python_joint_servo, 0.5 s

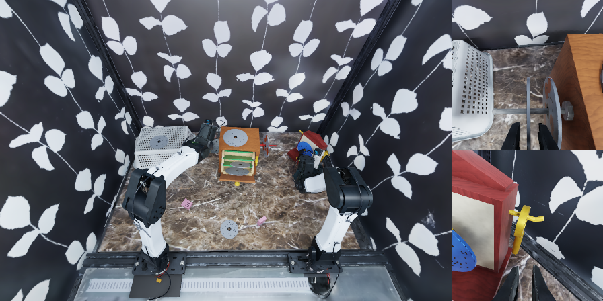R joints 0 109 41 48 49 3, 421 -431 102, 60 -76 -24, -73 -64 21, 17. L joints -26 105 85 -21 -16 -13, 481 124 189, 76 -7 -64, -8 -100 1, 20. Camera -122 56 856, 64 -1 -77, -1 -100 1
right.servo_j([-0.005, 1.903, 0.718, 0.829, 0.861, 0.058])
right.gripper.move(0.017)
left.servo_j([-0.456, 1.826, 1.484, -0.360, -0.286, -0.235])
left.gripper.move(0.020)

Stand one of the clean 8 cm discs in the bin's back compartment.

right.gripper.move(0.016)
left.servo_j([-0.455, 1.826, 1.484, -0.359, -0.284, -0.233])
left.gripper.move(0.000)
